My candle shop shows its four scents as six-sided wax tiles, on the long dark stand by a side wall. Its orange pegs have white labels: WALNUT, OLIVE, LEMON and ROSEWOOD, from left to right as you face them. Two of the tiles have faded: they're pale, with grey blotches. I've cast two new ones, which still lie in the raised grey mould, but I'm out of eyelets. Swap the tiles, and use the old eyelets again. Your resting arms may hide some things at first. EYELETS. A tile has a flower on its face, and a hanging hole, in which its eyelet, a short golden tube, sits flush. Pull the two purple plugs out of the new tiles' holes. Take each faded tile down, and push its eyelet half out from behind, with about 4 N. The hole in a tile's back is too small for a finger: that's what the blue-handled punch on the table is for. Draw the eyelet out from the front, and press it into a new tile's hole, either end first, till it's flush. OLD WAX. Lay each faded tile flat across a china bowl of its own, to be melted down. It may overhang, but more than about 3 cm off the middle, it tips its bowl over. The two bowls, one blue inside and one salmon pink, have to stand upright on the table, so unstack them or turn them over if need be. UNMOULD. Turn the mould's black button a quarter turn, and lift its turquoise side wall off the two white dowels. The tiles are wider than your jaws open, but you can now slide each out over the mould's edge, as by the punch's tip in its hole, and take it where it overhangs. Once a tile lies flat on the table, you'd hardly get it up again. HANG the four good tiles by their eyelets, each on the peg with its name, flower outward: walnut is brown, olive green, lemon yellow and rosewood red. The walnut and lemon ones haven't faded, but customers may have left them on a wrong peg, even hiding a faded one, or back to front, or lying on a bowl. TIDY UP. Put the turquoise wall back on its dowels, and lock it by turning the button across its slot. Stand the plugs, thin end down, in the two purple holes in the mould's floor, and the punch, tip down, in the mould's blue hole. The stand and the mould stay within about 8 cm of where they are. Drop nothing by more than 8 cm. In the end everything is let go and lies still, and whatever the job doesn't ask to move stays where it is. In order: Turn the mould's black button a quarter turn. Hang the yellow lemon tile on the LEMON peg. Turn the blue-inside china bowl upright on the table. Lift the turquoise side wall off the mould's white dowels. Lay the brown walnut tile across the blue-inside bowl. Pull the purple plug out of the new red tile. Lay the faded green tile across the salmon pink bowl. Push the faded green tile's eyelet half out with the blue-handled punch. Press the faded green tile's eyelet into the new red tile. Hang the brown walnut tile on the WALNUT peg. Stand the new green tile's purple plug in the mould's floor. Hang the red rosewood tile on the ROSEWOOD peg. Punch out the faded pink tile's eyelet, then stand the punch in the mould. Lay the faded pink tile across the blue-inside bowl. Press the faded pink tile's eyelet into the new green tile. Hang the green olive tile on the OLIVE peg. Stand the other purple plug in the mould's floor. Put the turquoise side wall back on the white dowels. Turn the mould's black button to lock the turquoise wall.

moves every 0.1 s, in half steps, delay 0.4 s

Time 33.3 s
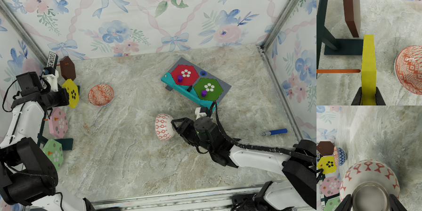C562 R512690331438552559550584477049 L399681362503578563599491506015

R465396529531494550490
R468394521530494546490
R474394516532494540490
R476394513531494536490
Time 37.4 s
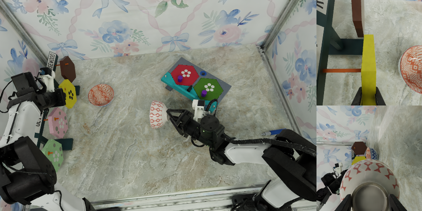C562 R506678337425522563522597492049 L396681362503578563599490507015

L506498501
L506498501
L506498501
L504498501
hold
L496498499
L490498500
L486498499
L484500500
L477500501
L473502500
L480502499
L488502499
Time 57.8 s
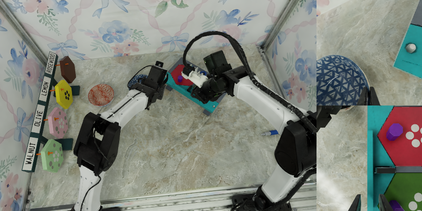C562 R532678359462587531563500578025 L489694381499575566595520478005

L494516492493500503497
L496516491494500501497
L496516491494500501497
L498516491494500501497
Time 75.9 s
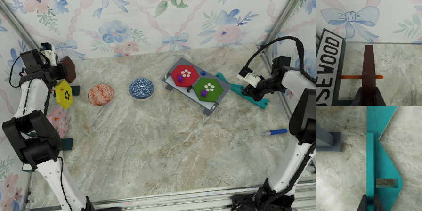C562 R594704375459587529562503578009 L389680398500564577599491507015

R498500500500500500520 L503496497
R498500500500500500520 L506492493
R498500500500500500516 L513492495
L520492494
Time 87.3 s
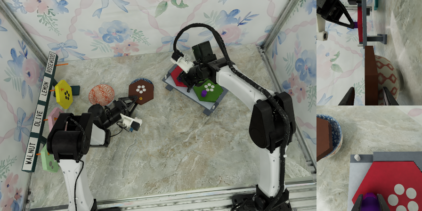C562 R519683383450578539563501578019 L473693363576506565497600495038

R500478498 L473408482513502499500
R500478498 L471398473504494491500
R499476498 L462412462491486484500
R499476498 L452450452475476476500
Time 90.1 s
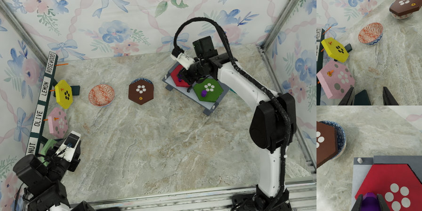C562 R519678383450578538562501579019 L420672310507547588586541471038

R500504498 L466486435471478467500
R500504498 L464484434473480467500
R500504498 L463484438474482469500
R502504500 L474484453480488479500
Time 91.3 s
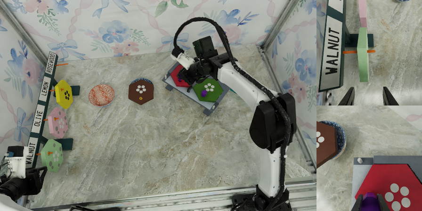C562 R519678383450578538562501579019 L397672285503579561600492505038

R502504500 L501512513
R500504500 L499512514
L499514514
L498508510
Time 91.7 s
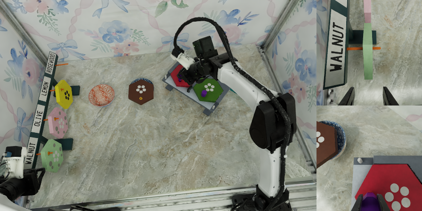C562 R519678383450578538562501579019 L395673285503581559600492506038

R502504500 L498504508
L499500504
L501500504
L503500503
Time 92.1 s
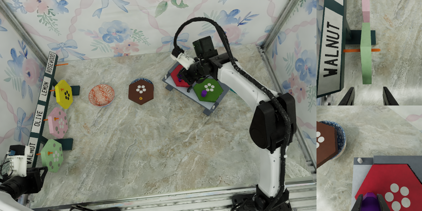C562 R519678383450578538562501579019 L396676286504581558600492505038

L503500503
L503498503
hold
hold
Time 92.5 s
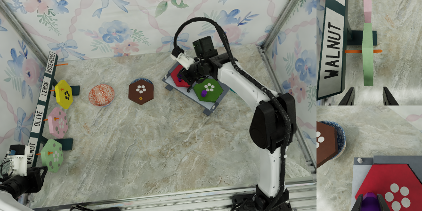C562 R519678383450578538562501579019 L395676286503581559600492506038

hold
hold
R498488500 L499510512500498500500
R498474500 L497520522
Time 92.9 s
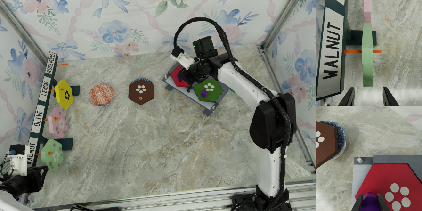C562 R519678383450578538562501579019 L395676287503581559599491506038

R522456503500502500490 L496526526
R547442509500504498490 L489526522
R571454504499506498490 L484524517497494503500
R590460502499508498490 L485522513497496503500
R595464497 L485518513
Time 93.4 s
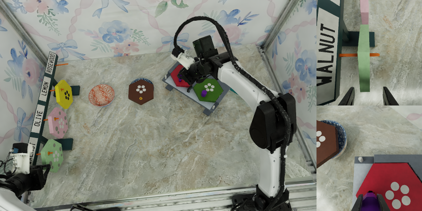C562 R519676383450578538562502578019 L397678289505581559599490506038

R562466490 L488514507
R555470482501498502490 L489508504
R560474479500500502490 L490504500
R573476476 L490502500
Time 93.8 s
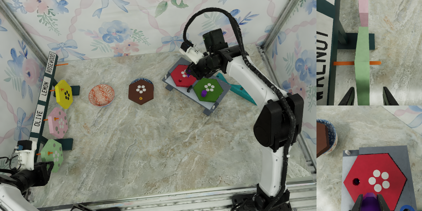C562 R530673385454580539566502575019 L397682292505581559599489506038

R555474482 L492502498
R562474482501500502490 L492502498
R561476475501500502490 L494502499
R569476467500500502490 L494502499
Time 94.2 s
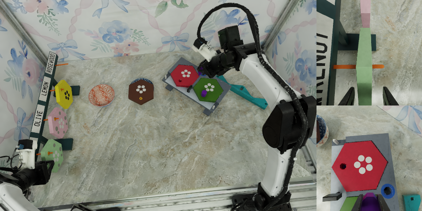C562 R541670385455580540569502573019 L396683293504581559599490507038

R550476472
R557476474501500502490
R559482468501502502490
R569486461499502504490
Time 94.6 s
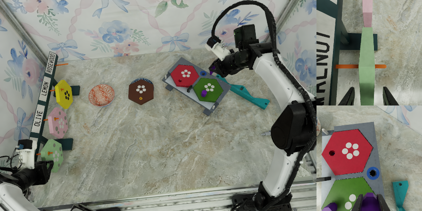C562 R553668384457580541571502570019 L396683292503581558599491507038

R550484469
R553486473503502503490
R555496474503502503490
R566504470501502504490
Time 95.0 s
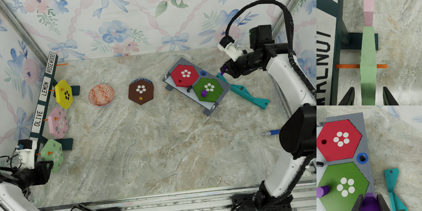C562 R564667381459581542574502567019 L395683292503582558599491507038

R549496483
R553500486505502503490
R551506483507502504490
R560514479507504504490
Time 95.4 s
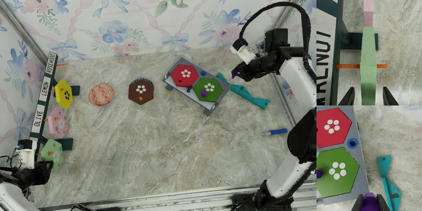C562 R575667378461581543577503564019 L395683292503582558599491507038

R546504488507502504490
R550504489510502502490
R550508487512502503490
R558520479510504502490
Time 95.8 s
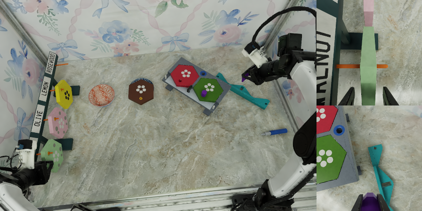C562 R586670375462581544580504560019 L395683292503582558599491507038

R545510484510502502490
R547506484512504503490
R548504480514502501490
R554512471512504503490
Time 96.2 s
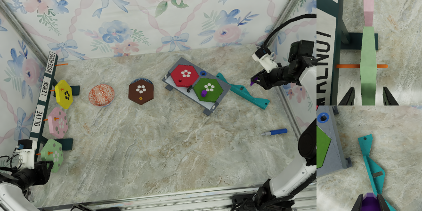C562 R596675373464581547583504556019 L395683292503582558599491507038

R544506479510502502490
R535510483510502500490
R522512487512498501490
R516520483510498502490
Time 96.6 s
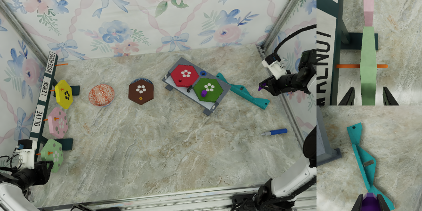C562 R605679369467580549586504551019 L395683292503582558599491507038

R518514486510498502490
R514500493510498500490
R505500497510496502490
R496504499508496502490
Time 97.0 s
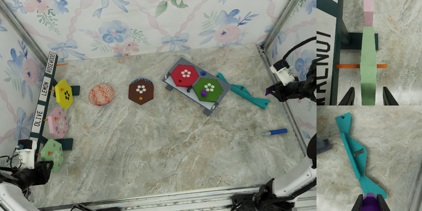C562 R613684366469580551588504548019 L395683292503582558599491507038

R495510497505496503490
R497512495505496503490
R499514496505496503490
R499516494503496503490
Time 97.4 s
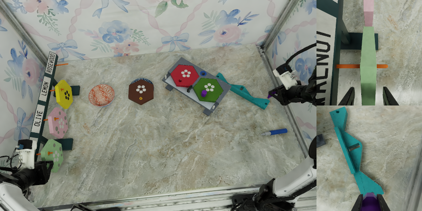C562 R616686365470579553588502547019 L395683292503582558599491507038

R497518493503496503490
R495514495503496505490
R493512496501496504490
R493508496501496504490
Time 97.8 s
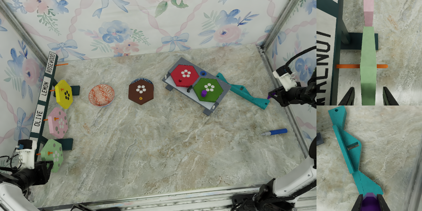C562 R617688364470578554588501547019 L395683292503582558599491507038

R493508496501496504490
R493508496501496504490
R493508496501496504490
R493508496
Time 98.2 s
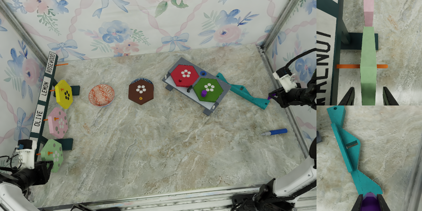C562 R617689364470578555588501547019 L395683292503582558599491507038

R495508497
R497506497
R498506500
R500504500
hold
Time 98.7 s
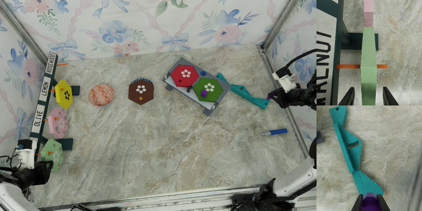C562 R616689364469577555588501548019 L395683292503582558599491507038

hold
hold
hold
R502508499 L502500500500500500462
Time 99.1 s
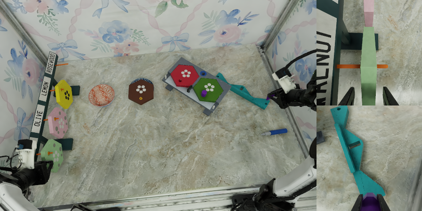C562 R616690364468577555587502549019 L395683292503582558599491507038

R503516497 L502500500500500500462
R505524497 L500500500500500500484
R505526495 L500500500500498500487
R504524499 L500500500500498500487
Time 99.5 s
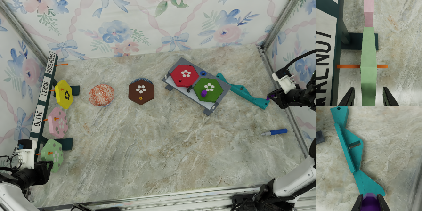C562 R616690364468577555587502549019 L395683292503582558599491507028

R504520499 L500500500500500500487
R502514500
R502514500
R502516499
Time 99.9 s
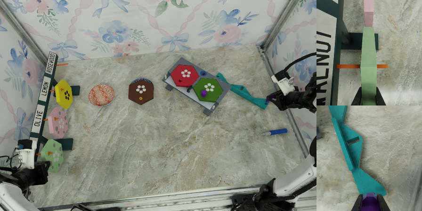C562 R617693363468578554588503548019 L395683292503582558599491507015

R504516499
R502512499
R502506500
R500506500
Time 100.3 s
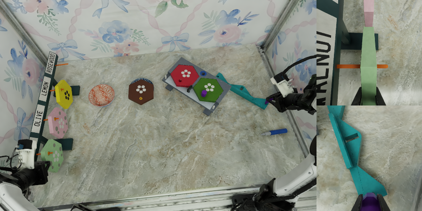C562 R617696363468577555588502548019 L395683292503582558599491507015

R500504498
R499506498
R499506498
R499506498
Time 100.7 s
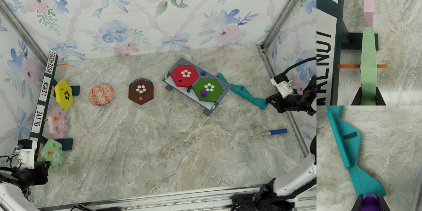C562 R618697363468577555588502548019 L395683292503582558599491507015

R499504498
R499504498
R499504496
R499504496
R499504498
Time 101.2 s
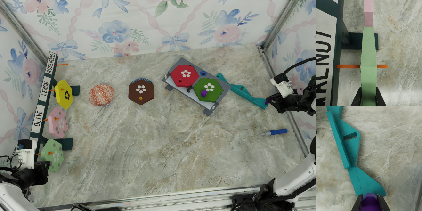C562 R618697363468577556587501548019 L395683292503582558599491507015

R499504498
R499504496
R501504496
R501504496
R499504498
R499504498
R499504498
R501504496
R501504496
R500504498
hold
R503502497 L502496499
R506502493 L507492496
R503500495 L513490497
R504492501 L521490499
R506484508506500499490 L525490500
R508482510507500497490 L531494499
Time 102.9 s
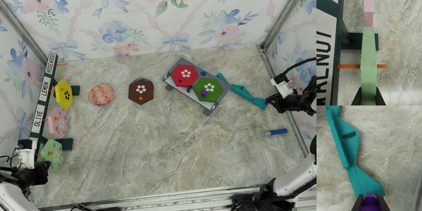C562 R618698362468577555588502548019 L395683292503582558599491507015

R508482510507500497490 L543494500
R508482510509500498490 L551492502
R508482510509500498490 L559492501
R508482510507500497490 L561492502503496497490
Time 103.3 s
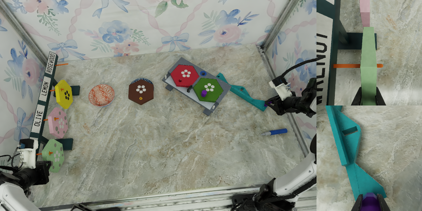C562 R617700361467579552588505548019 L397682292502582557599492507015

R506482512507500497490 L560496508506502501490
R504482511507500497490 L557502511508508508490
R504482511507500497490 L553502519513518515490
R502482511507500497490 L547498525519524523490
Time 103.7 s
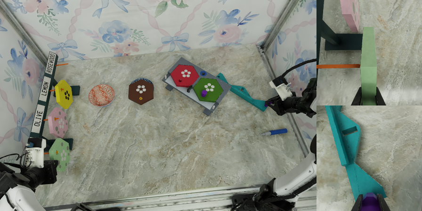C562 R617700360467579552588505548019 L404681293503582558600493505015

R502484509506500499490 L541492534524528530490
R502484509 L538488540527530533490
R501486506 L535486543529530535490
R501486506 L530484546531528536490
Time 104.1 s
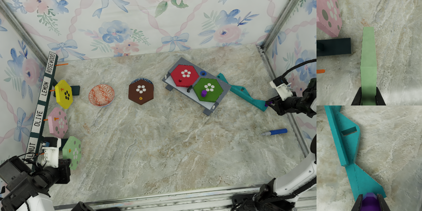C562 R618700361468579553588504548019 L416680294505580560600497496015

R499490504 L530480548533528536490
R499494504 L529478550535526537490
L529474550537526537490
L529470552538526538490
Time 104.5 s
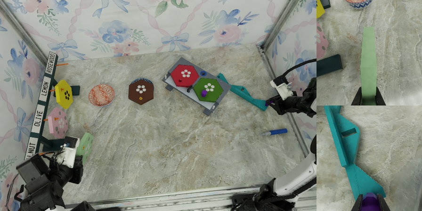C562 R618699361468578554588503548019 L426680298507573568596513475015

L528468556540526538490
L530464558542528539490
L532460559544528539490
L533456559544528539490
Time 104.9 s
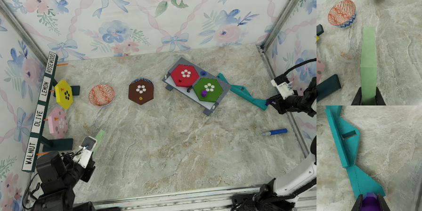C562 R618698362468577555588502548019 L435680302512567573586530459015

L535456562547530538490
L537458560545530537490
L537456560547530536490
L544450559549532536490
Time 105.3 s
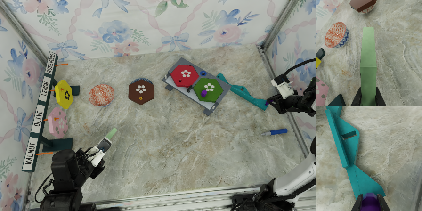C562 R618698362468577555588502548019 L443679306517561577571547447015

L546448560552532535490
L546446560552534533490
L548446558552534533490
L550442557552534531490
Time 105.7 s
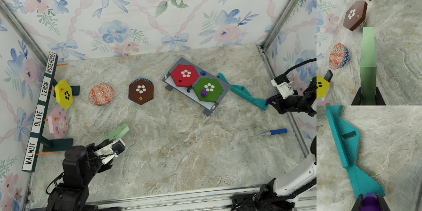C562 R618698362468577555588502548019 L451679311524556579550563440015

L557440554552538531490
L556438552551538528490
L556430552552536524490
L554424551551534520490
